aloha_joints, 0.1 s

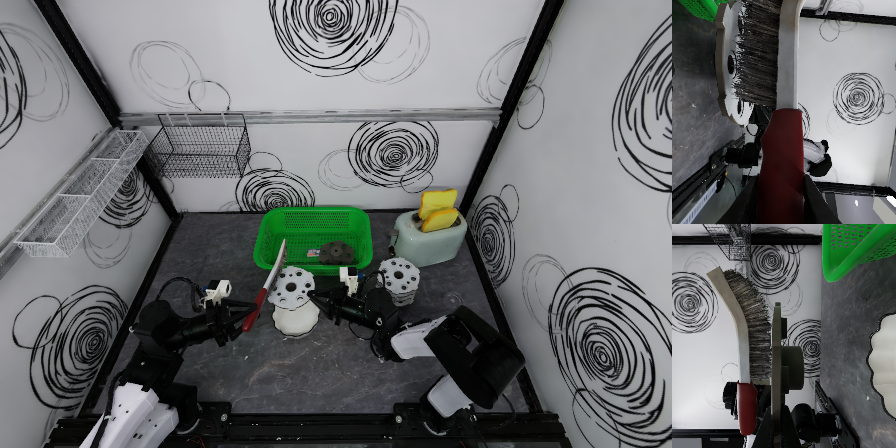R joints 39 86 20 68 -30 92, 240 1 186, 35 93 2, 0 2 -100, 6. L joints -10 26 16 7 59 -91, 169 129 237, 36 -93 -4, 8 -1 100, 31. Camera -148 -69 882, 67 1 -74, 0 -100 -1
[-0.181, 0.461, 0.272, 0.118, 1.029, -1.580, 0.34, 0.675, 1.507, 0.354, 1.179, -0.523, 1.605, 0.06]

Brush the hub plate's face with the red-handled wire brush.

[-0.224, 0.495, 0.406, 0.048, 1.018, -1.571, 0.00, 0.675, 1.508, 0.357, 1.164, -0.520, 1.605, 0.00]
